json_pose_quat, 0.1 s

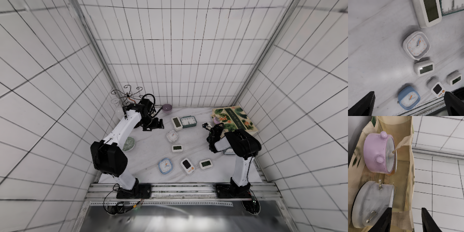R 427 -330 114, 74 -67 -5, 12 5 99, 41. L 340 178 203, 12 -36 -93, -6 -93 35, 92. Camera -54 60 800, 65 0 -76, 0 -100 0
{"right": {"position": [0.427, -0.330, 0.114], "rotation": [0.644, 0.646, 0.332, 0.240], "gripper": 0.041}, "left": {"position": [0.340, 0.178, 0.203], "rotation": [0.180, 0.981, -0.020, 0.067], "gripper": 0.092}}

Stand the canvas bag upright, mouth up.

{"right": {"position": [0.454, -0.340, 0.115], "rotation": [0.642, 0.638, 0.346, 0.246]}, "left": {"rotation": [0.180, 0.981, -0.021, 0.068], "gripper": 0.093}}
